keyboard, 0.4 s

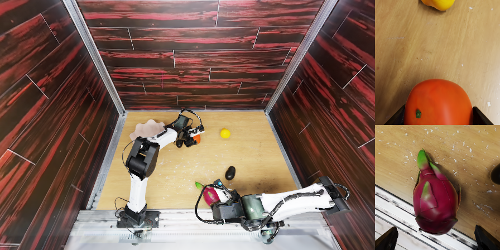R 153 777 170, -24 87 44, 88 -1 48, 90. L 44 814 544, 55 77 31, 29 17 -94, 70. Camera 897, 0 78 63, 100 0 0

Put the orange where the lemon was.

L> d8 f2 w6 x7
